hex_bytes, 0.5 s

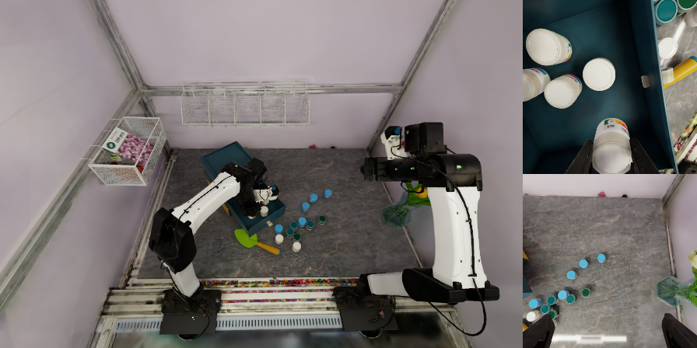R 363 501 421, -1 77 64, 100 0 2, 89. L -30 726 401, 15 99 5, 35 -1 -94, 32. Camera 891, 1 78 62, 100 -1 0

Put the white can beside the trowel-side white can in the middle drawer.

8008008008008008000008297AF9958288527DDB4B
